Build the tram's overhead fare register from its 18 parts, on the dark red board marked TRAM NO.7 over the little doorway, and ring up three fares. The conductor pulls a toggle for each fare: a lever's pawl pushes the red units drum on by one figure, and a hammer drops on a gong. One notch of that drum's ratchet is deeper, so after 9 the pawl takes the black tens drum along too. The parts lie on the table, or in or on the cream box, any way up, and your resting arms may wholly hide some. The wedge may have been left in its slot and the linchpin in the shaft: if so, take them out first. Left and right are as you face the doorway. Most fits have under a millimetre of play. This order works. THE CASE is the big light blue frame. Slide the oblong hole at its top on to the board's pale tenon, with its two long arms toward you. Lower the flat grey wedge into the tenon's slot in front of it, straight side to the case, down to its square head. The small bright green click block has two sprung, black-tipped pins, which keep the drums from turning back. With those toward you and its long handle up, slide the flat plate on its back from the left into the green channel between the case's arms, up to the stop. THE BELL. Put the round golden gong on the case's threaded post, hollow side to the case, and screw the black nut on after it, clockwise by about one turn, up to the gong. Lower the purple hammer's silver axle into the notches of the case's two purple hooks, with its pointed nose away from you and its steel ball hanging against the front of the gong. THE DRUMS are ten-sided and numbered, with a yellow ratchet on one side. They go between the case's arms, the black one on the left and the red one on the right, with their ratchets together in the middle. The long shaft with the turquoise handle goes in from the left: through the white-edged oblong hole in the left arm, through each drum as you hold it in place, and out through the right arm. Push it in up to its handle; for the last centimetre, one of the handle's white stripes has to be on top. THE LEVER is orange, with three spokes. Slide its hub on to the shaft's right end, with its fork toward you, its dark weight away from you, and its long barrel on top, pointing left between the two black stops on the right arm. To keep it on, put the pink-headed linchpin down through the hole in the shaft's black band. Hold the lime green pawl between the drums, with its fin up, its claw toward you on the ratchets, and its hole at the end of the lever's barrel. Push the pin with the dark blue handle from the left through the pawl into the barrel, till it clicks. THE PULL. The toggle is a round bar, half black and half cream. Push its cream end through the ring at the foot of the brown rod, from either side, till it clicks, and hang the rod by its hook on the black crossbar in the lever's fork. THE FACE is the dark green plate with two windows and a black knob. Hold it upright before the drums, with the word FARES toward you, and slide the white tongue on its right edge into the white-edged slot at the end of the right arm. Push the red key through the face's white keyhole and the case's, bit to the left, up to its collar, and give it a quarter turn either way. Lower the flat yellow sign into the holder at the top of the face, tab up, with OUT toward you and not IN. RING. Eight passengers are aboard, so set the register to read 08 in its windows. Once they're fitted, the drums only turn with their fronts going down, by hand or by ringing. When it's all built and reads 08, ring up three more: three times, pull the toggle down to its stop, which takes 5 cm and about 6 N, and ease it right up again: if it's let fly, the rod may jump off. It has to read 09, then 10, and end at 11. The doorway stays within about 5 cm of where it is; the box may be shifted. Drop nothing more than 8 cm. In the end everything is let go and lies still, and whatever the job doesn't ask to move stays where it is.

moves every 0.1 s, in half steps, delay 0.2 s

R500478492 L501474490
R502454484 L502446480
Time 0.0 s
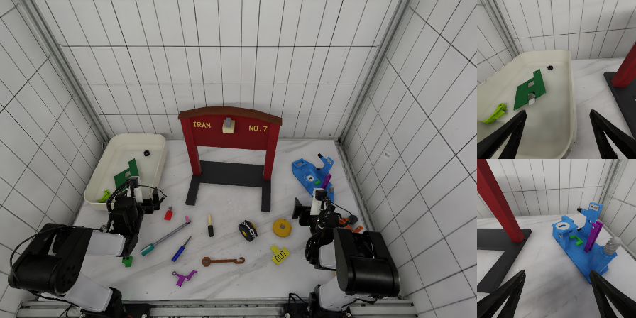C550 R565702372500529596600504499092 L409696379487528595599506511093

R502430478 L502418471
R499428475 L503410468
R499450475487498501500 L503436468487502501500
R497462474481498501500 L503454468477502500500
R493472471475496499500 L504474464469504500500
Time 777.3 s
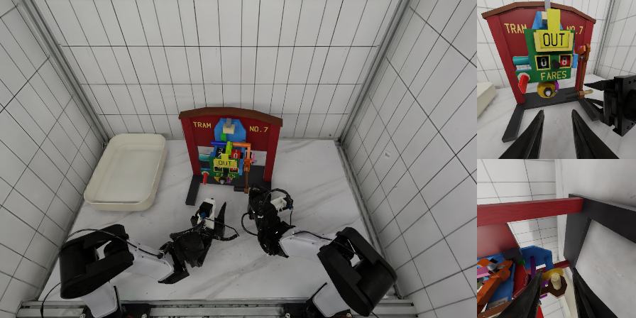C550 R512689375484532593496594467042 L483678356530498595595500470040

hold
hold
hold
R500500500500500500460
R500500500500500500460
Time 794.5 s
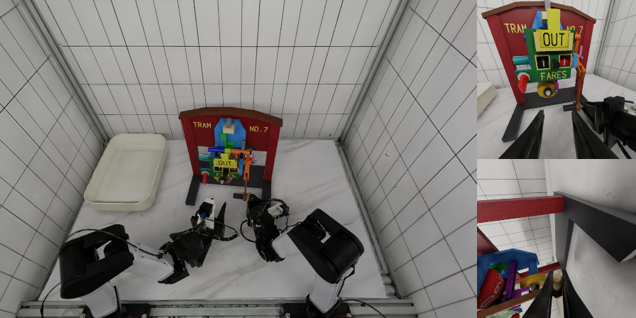C550 R511703376483532593497594467011 L483678356530498595595500470040

R494438507
R493428510507502506490
R492422512509502507490
R493424510510502509490
R495430511510502509490
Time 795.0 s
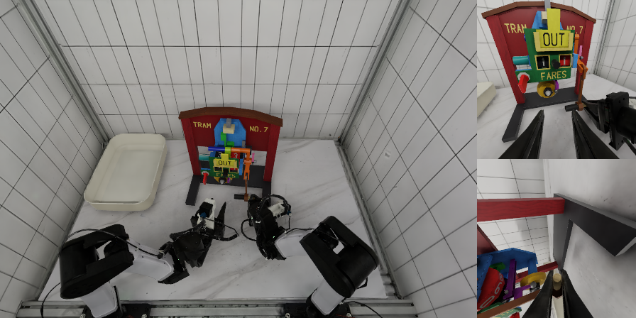C550 R512701374483537591501593462011 L483678356530498595595500470040

R495436511510502509490
R495438511512502510490
R492440512514502510490
R492442512514502510490
R492442512513502512490
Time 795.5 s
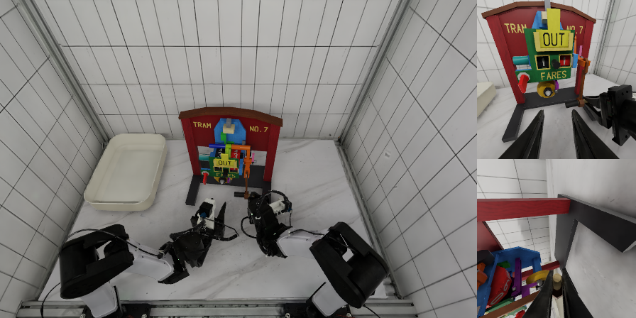C550 R512697374484539591502592461011 L483678356530498595595500470040

R492442512515502513490
R492442512515502513490
R492442514515502513490
R492446512513502512490
R495462511510502509490
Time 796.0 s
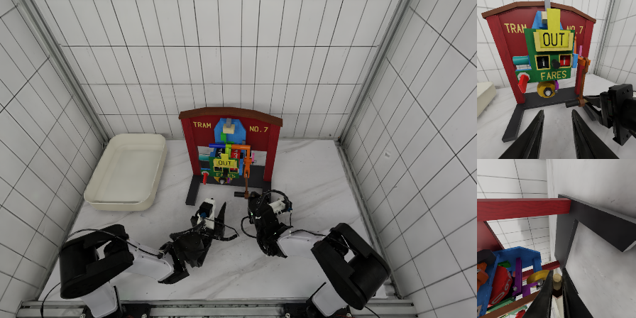C550 R512695374484538591502592461011 L483678356530498595595500470040

R499482504507502506490
hold
hold
hold
hold
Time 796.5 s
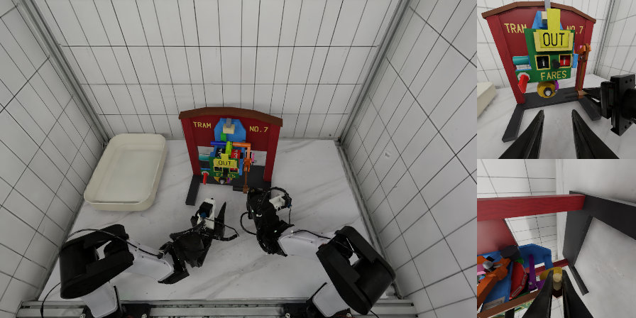C550 R511689376482533593498594466011 L483678356530498595595500470040

R502504501
R502506499
R502508499
R502508499
R500506500
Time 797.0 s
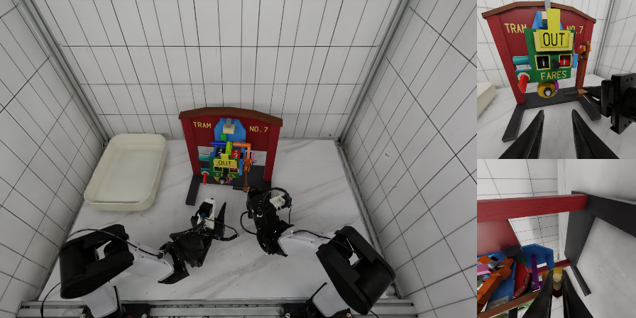C550 R511688376483531593497595468011 L483678356530498595595500470040

R500506500
hold
hold
hold
hold
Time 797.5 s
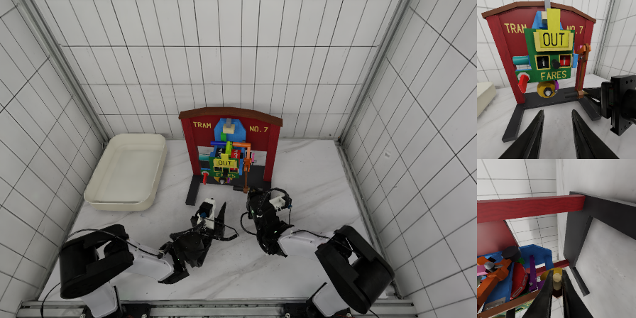C550 R511689376483532593497594467011 L483678356530498595595500470040

R500500500498500499536
R500500500498500499536
R500500500498500499526
hold
hold
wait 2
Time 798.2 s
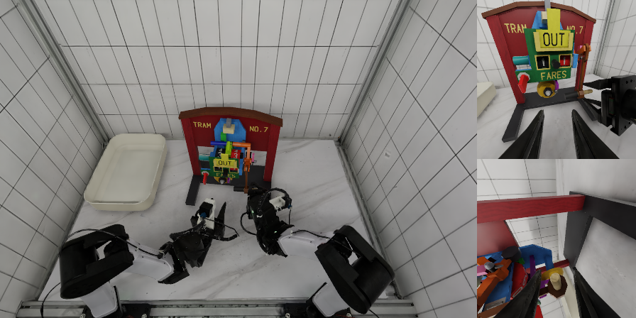C550 R511689376483532593496594467045 L483678356530498595595500470040

hold
R499494502
R499492502
R498492501
R498492501
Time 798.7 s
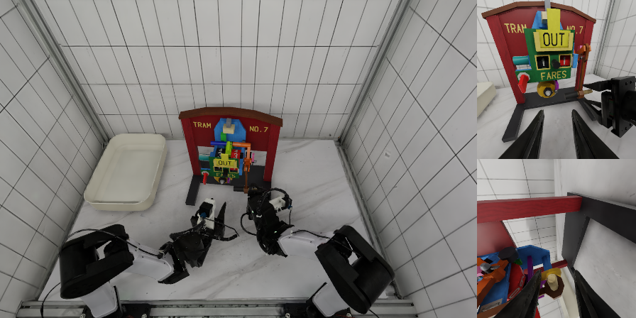C550 R511691375483534593498594465045 L483678356530498595595500470040

R498492501
R499492502
R498494501
R500496500
hold
R500494492 L498500493
R502494484 L497500489
R505494474 L495502482
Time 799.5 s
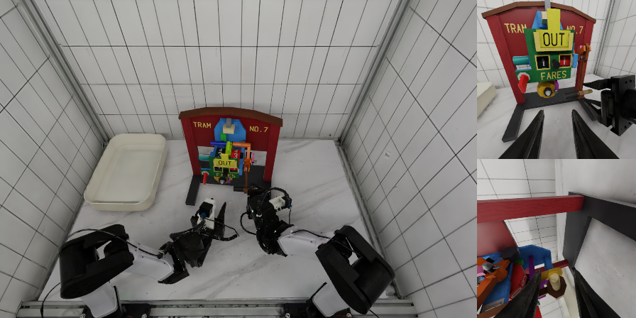C550 R511690376483533593497594466045 L483678356530498595595500470040

R507502467 L491498479
R511512460495502495500 L489494478
R516518459493504494500 L489488478
R519514445493504494500 L489484478
R523510432493504494500 L489484478
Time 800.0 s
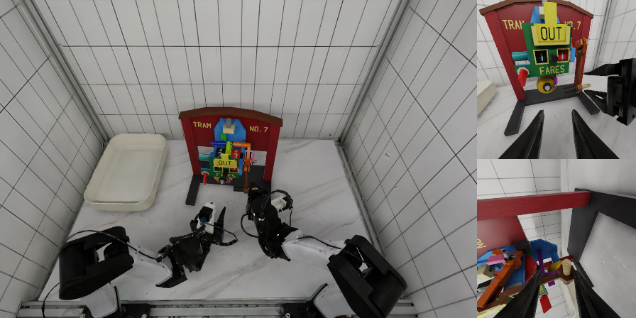C550 R511684372481529594494595469045 L482680353531500595595502469040

R523514446494504492500 L490486485
R525518449492504492500 L489486487
R524526453491504489500 L489486487
R521528446491504489500 L489488487
R519526462492504492500 L493486490
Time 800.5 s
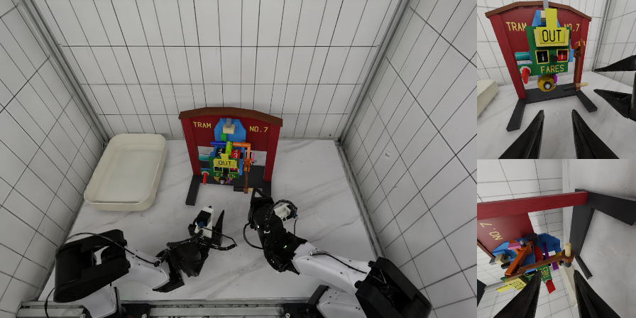C550 R512680362480528594493595470045 L481680349531500595595501469040

R521530470493506490500 L492488492
R522532473491506489500 L494488492
R519530470491504489500 L494488492
R518526474493504490500 L494488492
R517528476493504490500 L494488492
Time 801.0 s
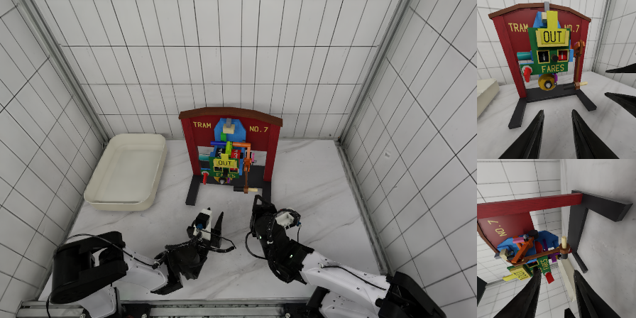C550 R513678355480528594493595470045 L481680348531499595595501469040

R517532478493504490500 L494488492
R517530476493504490500 L494488492
R516530480493504490500 L494488492
R514530485494504490500 L493488494
R513532491494504490500 L495488496
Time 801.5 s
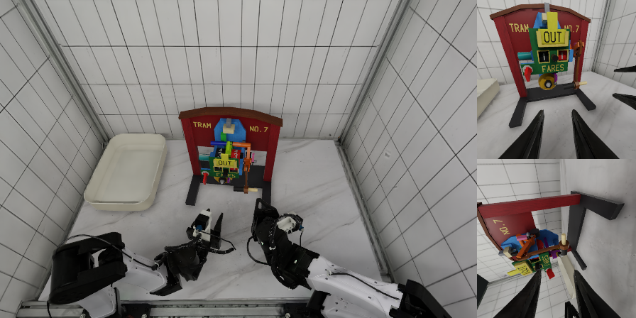C550 R514677351480529594493595469045 L481679347531499595595501469040

R512532495494502490500 L495490496
R510530494494502490500 L495490496
R510530494494502490500 L495490496
R507526496496502493500 L497490497
R505516497497502495500 L499494498
